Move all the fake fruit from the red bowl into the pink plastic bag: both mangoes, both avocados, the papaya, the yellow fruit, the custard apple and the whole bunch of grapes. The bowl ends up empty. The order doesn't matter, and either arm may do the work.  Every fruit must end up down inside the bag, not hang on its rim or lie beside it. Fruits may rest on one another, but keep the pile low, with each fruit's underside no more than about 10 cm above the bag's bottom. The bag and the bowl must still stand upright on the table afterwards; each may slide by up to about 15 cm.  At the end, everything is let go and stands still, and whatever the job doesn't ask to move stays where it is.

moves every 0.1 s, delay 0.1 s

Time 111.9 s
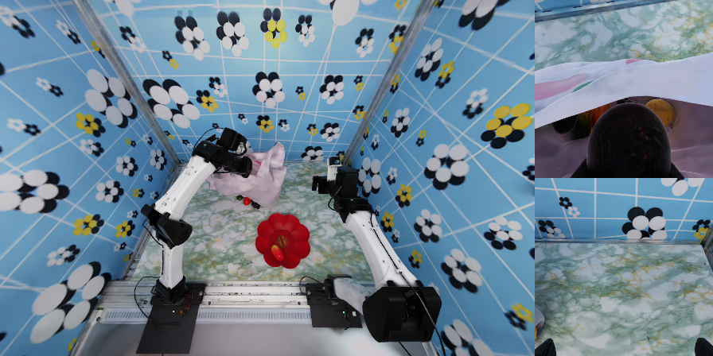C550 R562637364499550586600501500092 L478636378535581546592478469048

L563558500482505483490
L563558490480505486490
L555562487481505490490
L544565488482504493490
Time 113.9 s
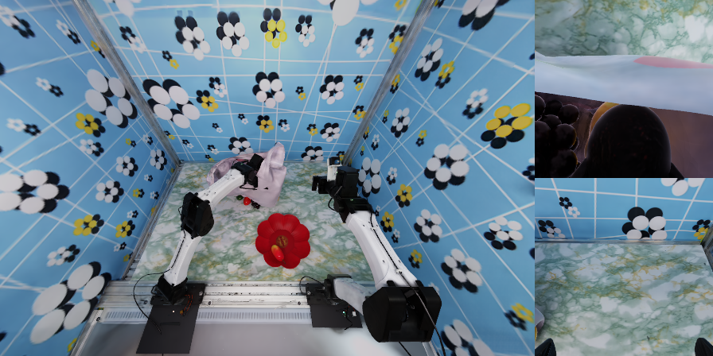C550 R562637364499550586600501500092 L502676375550585516585454476048

hold
L499500500500500500518
L499500500500500500518
L499500500500500500516
hold
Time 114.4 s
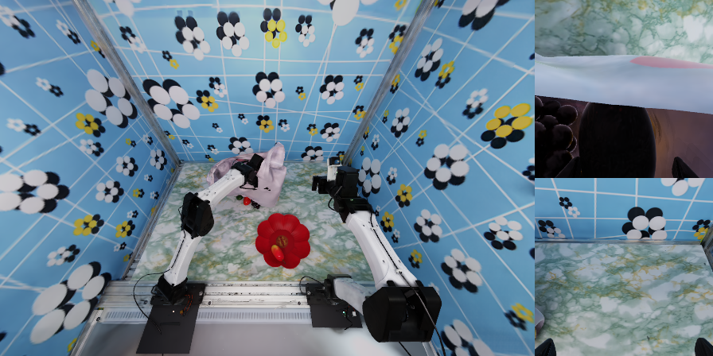C550 R562637364499550586600501500092 L502676375551585516585454476064

hold
hold
L499489500501499500500
L499477500502499499500
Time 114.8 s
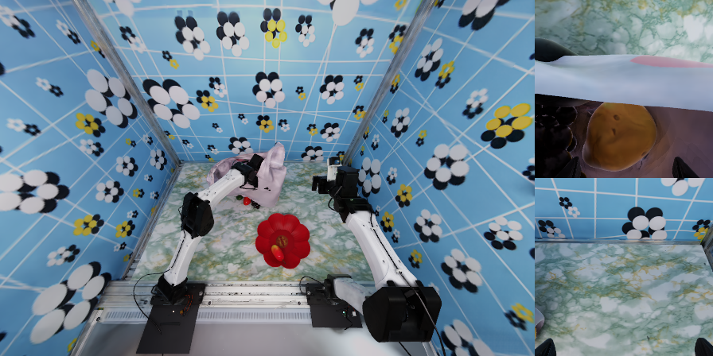C550 R562637364499550586600501500092 L502676375551585516585454476064

L494457502505498498500
L490438505509498497500
L475421513516496499500
L460408518522495501500
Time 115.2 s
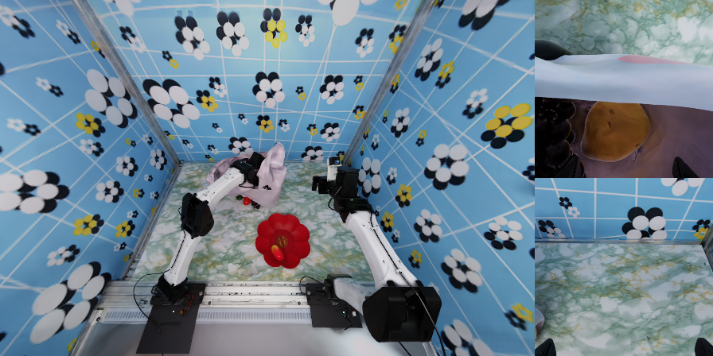C550 R562637364499550586600501500092 L502671375551585516585454475064

L445399516526493504500
L437397513527492505500
L447405486517490503500
L460416460506489501500
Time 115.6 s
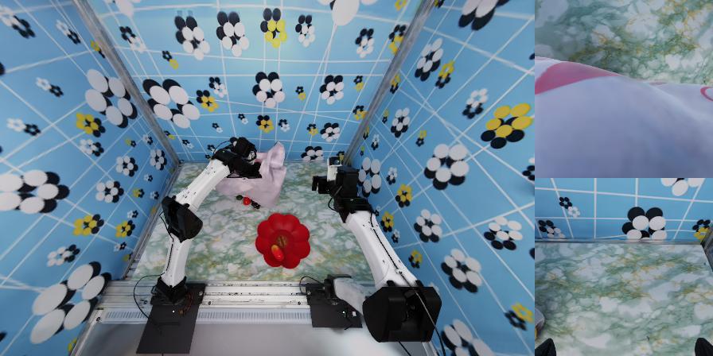C550 R562637364499550586600501500092 L489647379548580536588460474064

L475443435491486501500
L488463418480483500500
L503492413474482503500
L511511414472481506500
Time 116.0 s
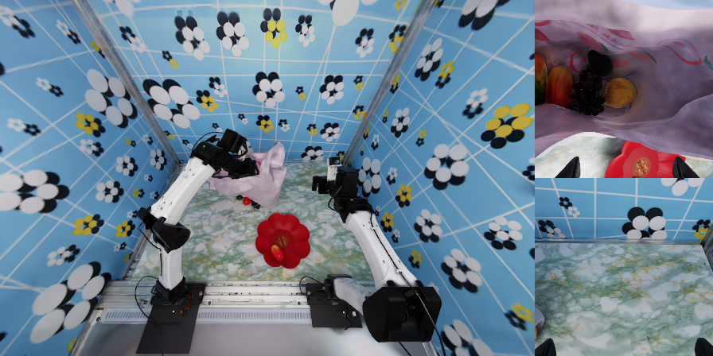C550 R562637364499550586600501500092 L484631362544583534590458486064

L518528424474481509500
L521539434475482511500
L523541443479482511496
L526542449481483512500
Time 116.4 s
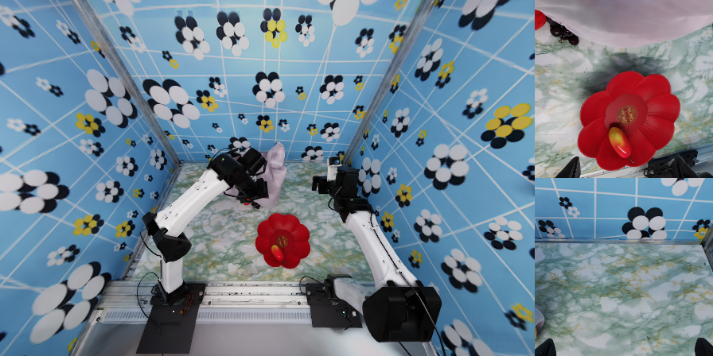C550 R562637364499550586600501500092 L494640337534593514593465507064

L529549452481483513500
L531554452481484515500
L526549456483485514500
L523541459484486513500
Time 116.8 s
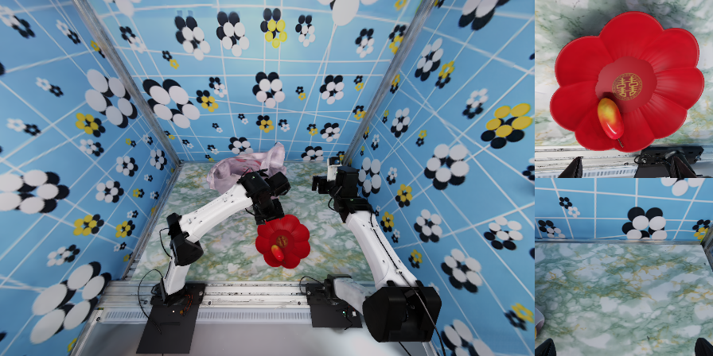C550 R562637364499550586600501500092 L506656320521598498595480522061

L518527469488488510500
L514516476491490507500
L505505485494492505500
L498498492497495503500
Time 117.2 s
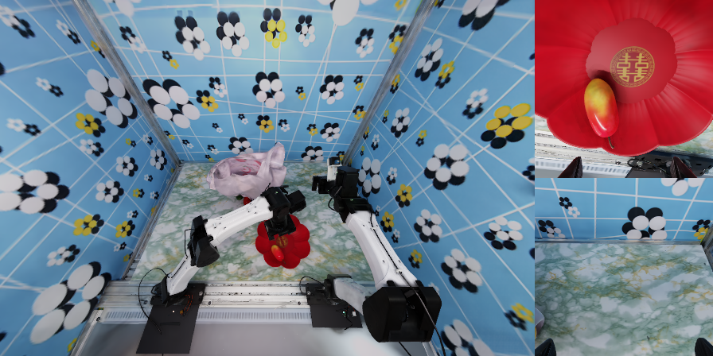C550 R562637364499550586600501500092 L514668310512599488594492532061

L495494496498496502500
L494494498499498502500
L494494498
L494494498
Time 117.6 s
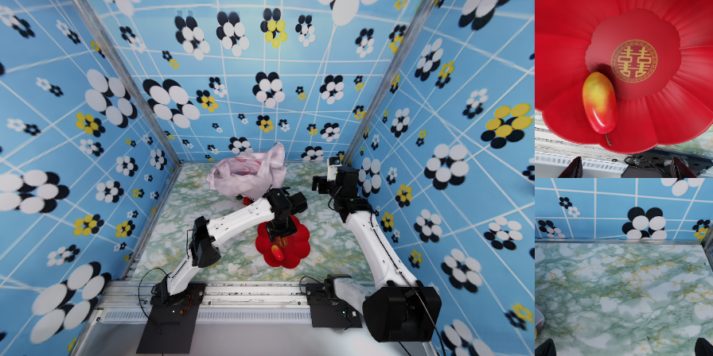C550 R562637364499550586600501500092 L514668309512598487593493535061

L495495499
L496496500
L498497500
L498498501
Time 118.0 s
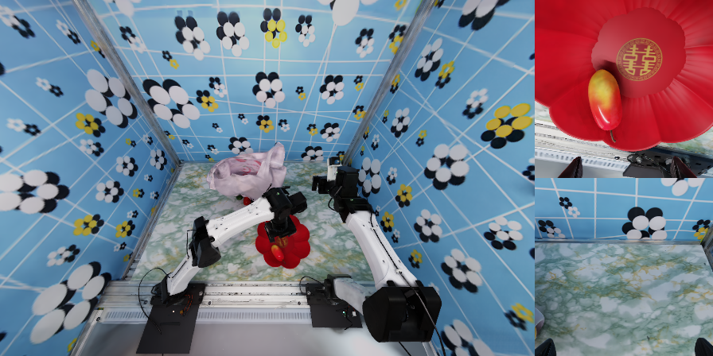C550 R562637364499550586600501500092 L513668308510598486593495536061

L500498501
hold
hold
hold
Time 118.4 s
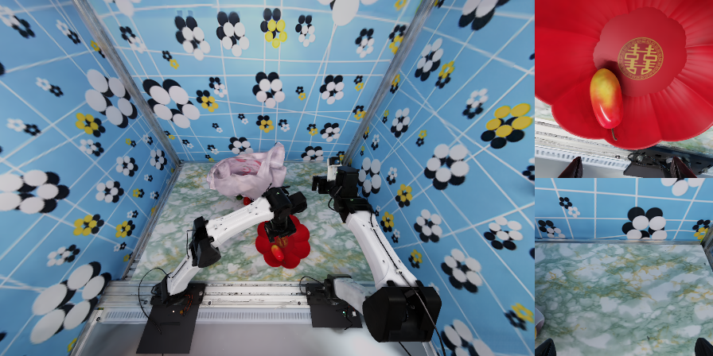C550 R562637364499550586600501500092 L513667308510598486593495536061

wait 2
L500512498498496504500
L499523495495493507500
L499536492493490511500
L498546489492490513500
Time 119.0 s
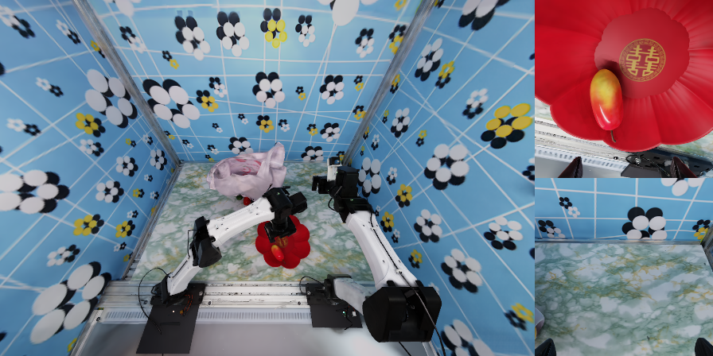C550 R562637364499550586600501500092 L513669308509599485592498539061

L496548487492492513500
L496547485493495511500
L498542486495497508500
L500539487496499506500
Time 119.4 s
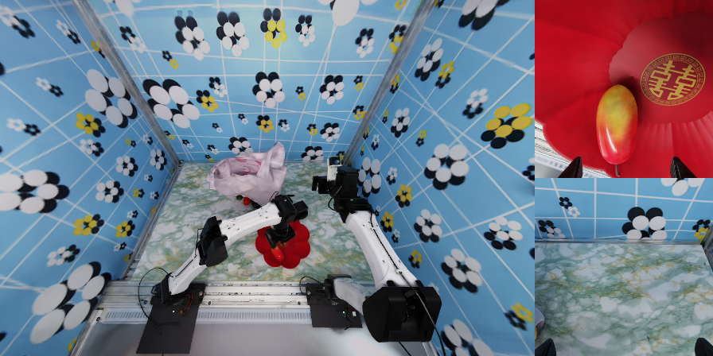C550 R562637364499550586600501500092 L511681306498598480588512546061

L501534489497500504500
L501530491497500504500
L500522493498500503500
L500516494
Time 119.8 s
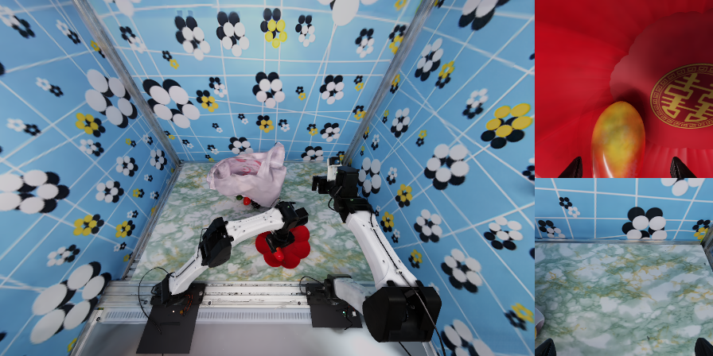C550 R562637364499550586600501500092 L511689304494597478587516546061

L498512494
L498510494
L497510494
L498509494
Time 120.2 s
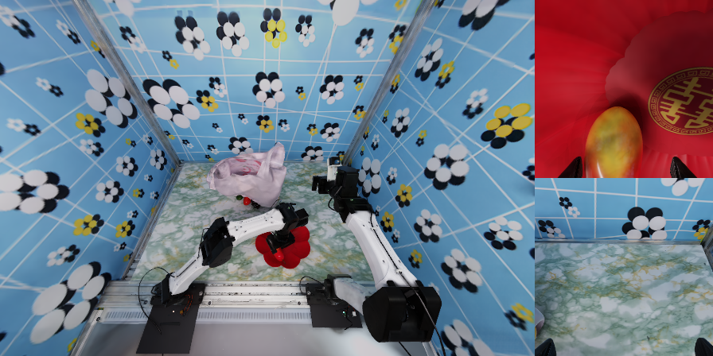C550 R562637364499550586600501500092 L511691303494597478587516546061

L498508495
L499505497
L499504498
L499502499
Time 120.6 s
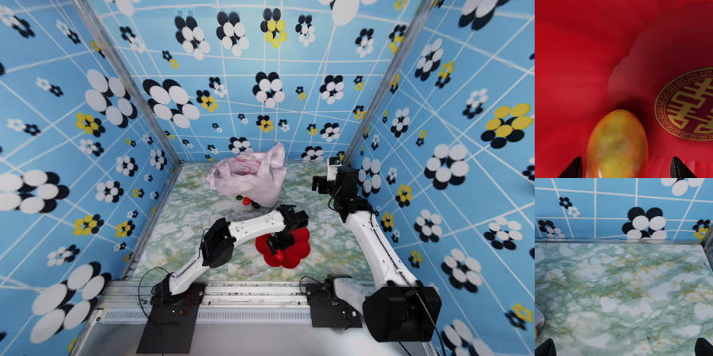C550 R562637364499550586600501500092 L511692302492597477587518546061

hold
hold
hold
L500500500500500500460
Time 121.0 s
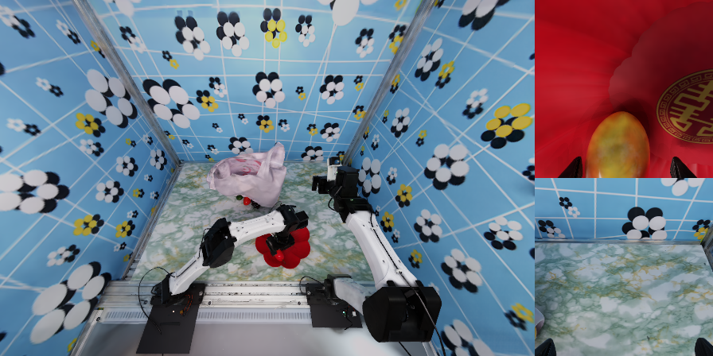C550 R562637364499550586600501500092 L511693302492597477587518546061

L500500500500500500460
L500500500500500500460
L500500500500500500463
L500500500500500500463
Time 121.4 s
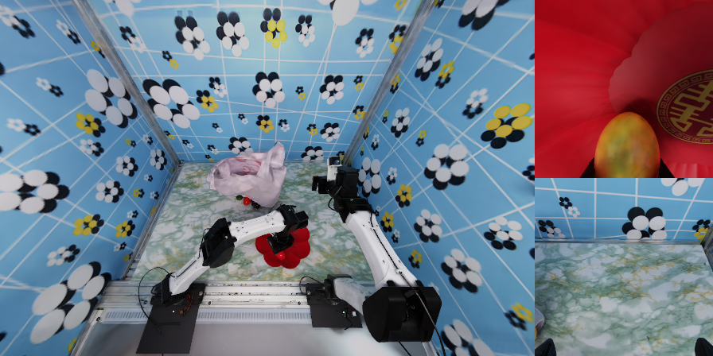C550 R562637364499550586600501500092 L511693302492597477587518546038

L500500500500500500463
L500490501501500498490
L500479502501500496490
L501461504503499492490
L502443505504499489490
L500423510507499485490
L498410514509499483490
L487408525515502484490
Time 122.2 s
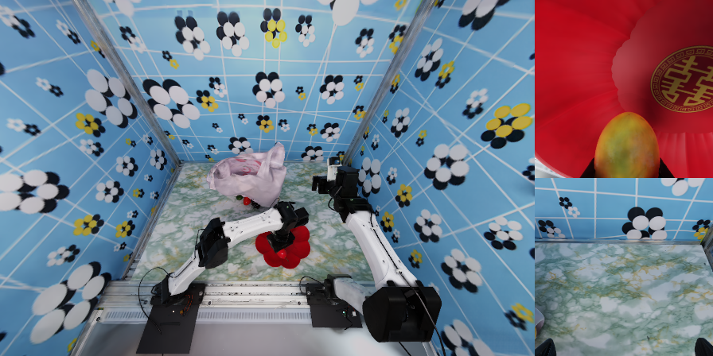C550 R562637364499550586600501500092 L512683302499598479588511546037

L476412536519504486490
L462422547524506490490
L455428555529508493490
L452431560532510496490
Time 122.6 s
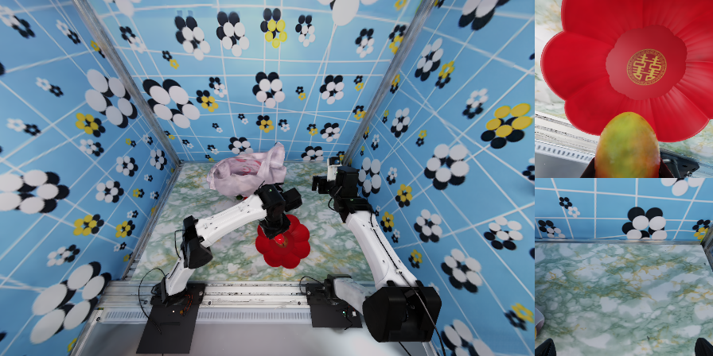C550 R562637364499550586600501500092 L507660312513599493588492546037

L451432561533511498490
L451434562533512500490
L452432563534512501490
L455435567535512501490
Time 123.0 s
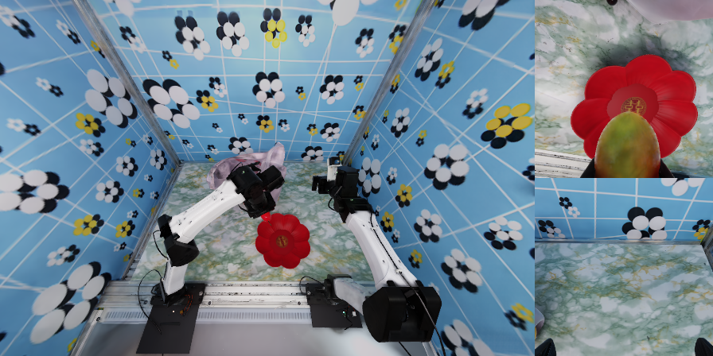C550 R562637364499550586600501500092 L494645330515597517591479536037

L459438569535512501490
L468447568533511501490
L478453567532510500490
L488459556528509499490
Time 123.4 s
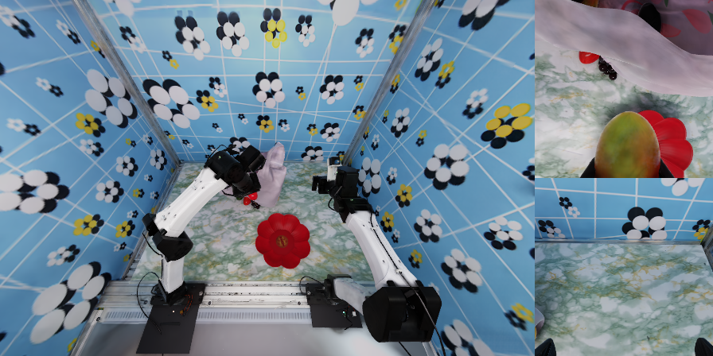C550 R562637364499550586600501500092 L482635349515592537594475523037

L493462547525508499490
L497467532520506499490
L498471522516504499490
L499474515513502498490
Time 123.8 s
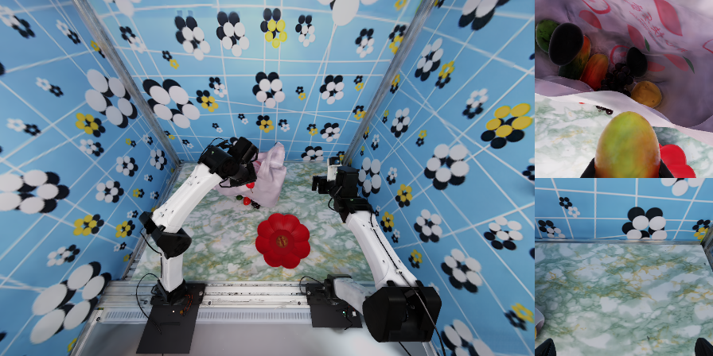C550 R562637364499550586600501500092 L480631359518586548595473513037

L498475513511501498490
L497476512511500498490
L497476512510500498490
L497479510509500498490
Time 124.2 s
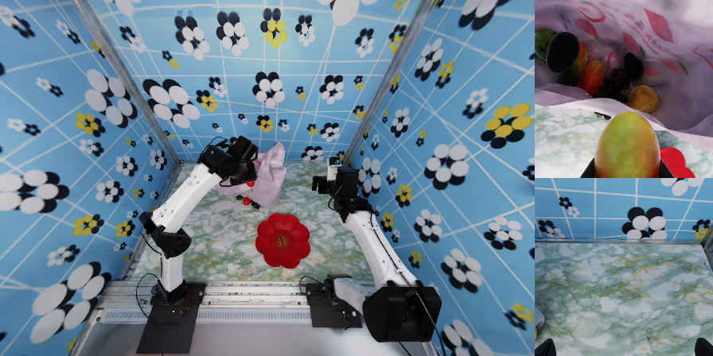C550 R562637364499550586600501500092 L481630361519584551596473510037

L497482506507500498490
L498490503504500499490
L499493499
L499494498
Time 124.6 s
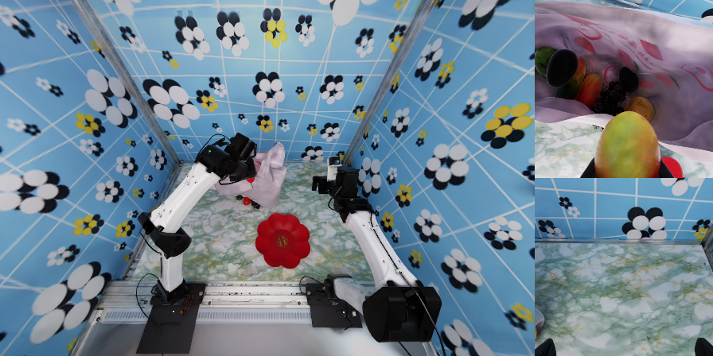C550 R562637364499550586600501500092 L480626364519581556595471509037

L499495497
L499497498
L499498498
hold
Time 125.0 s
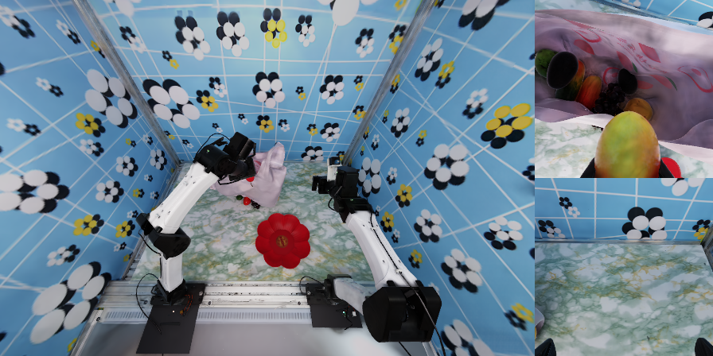C550 R562637364499550586600501500092 L480625363520580557595470508037

L500502499
L500503499
L500503499
L500503499
L500503499
L500503499
L500503499
L500502499
L500502499
L501502499
hold
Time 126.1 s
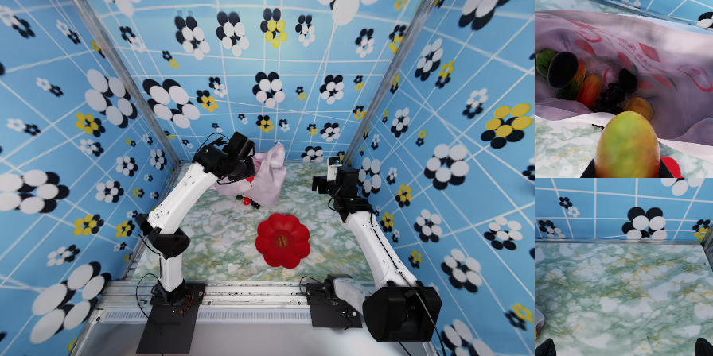C550 R562637364499550586600501500092 L480625363520580557595470508037

hold
L496509511501499504490
L490517521503498508490
L483528536504496515490
L478539548506495521490
L472547554506495525490
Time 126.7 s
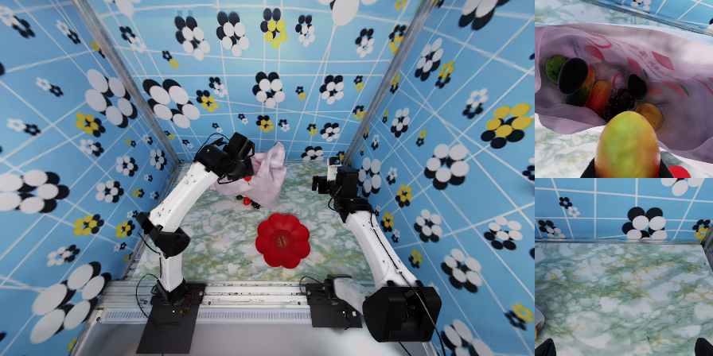C550 R562637364499550586600501500092 L476628367513580558597477510037

L466553555505495527490
L457557546501495527490
L452557539499495526490
L449557530497495524490
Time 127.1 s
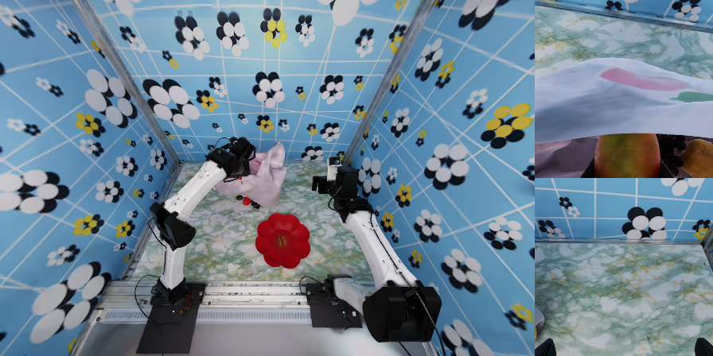C550 R562637364499550586600501500092 L465643381491580559599500515037

L449557527496496523490
L459559522497497519490
L468561519497498516490
L482559515499499511490
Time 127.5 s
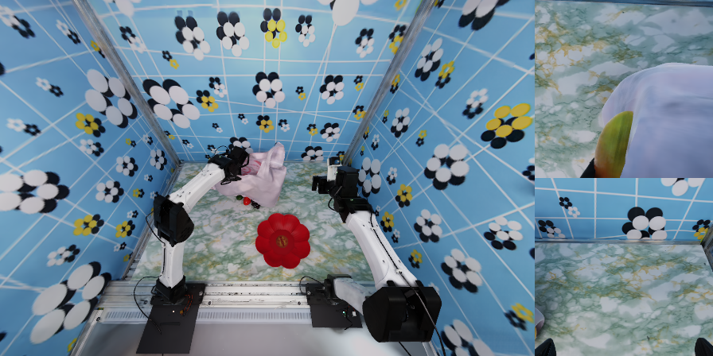C550 R562637364499550586600501500092 L449660386472580554596520520037

L492555513501500508490
L497546511502501505490
L499538510502500504490
L499526509502500503490
